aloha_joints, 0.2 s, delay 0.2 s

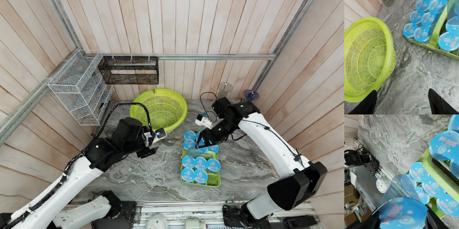R joints 25 96 97 -86 -35 -4, 239 -87 240, -19 56 -80, 44 -68 -58, 56. L joints -34 60 64 -48 2 36, 245 130 256, 56 -44 -70, -82 -42 -40, 71. Camera -51 28 799, 63 4 -77, 6 -100 0
[-0.597, 1.040, 1.113, -0.845, 0.039, 0.632, 0.76, 0.438, 1.677, 1.693, -1.502, -0.618, -0.067, 0.60]

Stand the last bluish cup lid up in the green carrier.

[-0.597, 1.040, 1.113, -0.845, 0.039, 0.632, 0.76, 0.470, 1.575, 1.631, -1.570, -0.449, -0.436, 0.16]
